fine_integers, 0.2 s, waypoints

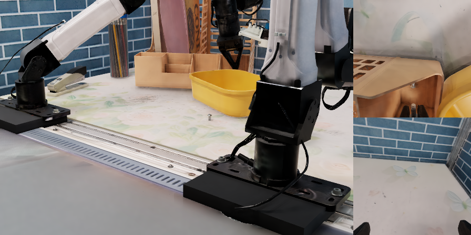R 367 -331 123, 98 -11 -19, -8 -99 15, 94. L 503 76 77, 25 -6 -97, -87 -46 -20, 7. Camera -539 -562 296, 74 60 -30, 63 -78 0
36686,-33075,12270,22974,518,18893,9360,50331,7558,7669,-25836,15926,-3819,697

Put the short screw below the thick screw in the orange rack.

36692,-33088,12298,22963,507,18900,9360,51300,7678,6040,-25560,15906,-3928,0
